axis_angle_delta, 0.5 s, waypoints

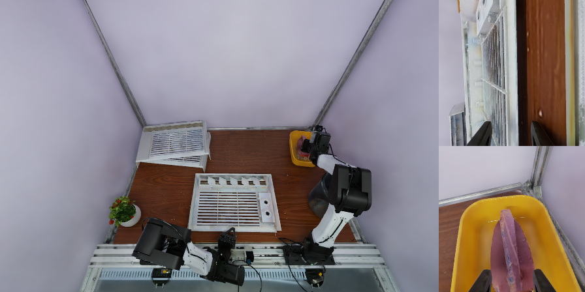R 518 -433 128, 80 -25 -55, -29 -96 1, 41. L 81 13 31, 81 -39 -43, -46 3 -89, 40. Camera -112 53 891, 63 2 -78, 0 -100 -2

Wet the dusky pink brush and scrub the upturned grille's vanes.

right position: 0.0 0.0 0.0; rotation: -0.96 -0.24 -0.14 0.1; gripper: 4.0
left position: -3.0 1.8 3.2; rotation: 0.41 0.79 -0.46 3.7; gripper: 4.0
